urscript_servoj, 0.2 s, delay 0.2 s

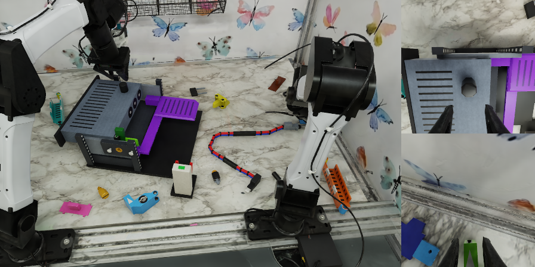R joints -19 97 41 -2 37 43, 303 -510 53, 22 -70 -68, -95 -30 0, 31. L joints -26 122 123 -76 -2 -11, 423 107 190, 25 -7 -97, -26 -96 0, 41. Camera -307 -70 685, 69 -6 -72, -10 -100 -1
servoj([-0.3246, 1.6844, 0.7236, -0.0376, 0.6436, 0.7477]) # right
rq_move(171) # right
servoj([-0.4462, 2.1335, 2.1514, -1.3271, -0.0384, -0.1928]) # left
rq_move(146) # left

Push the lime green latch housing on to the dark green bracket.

servoj([-0.3249, 1.7068, 0.7099, -0.0196, 0.6135, 0.7306]) # right
rq_move(173) # right
rq_move(148) # left
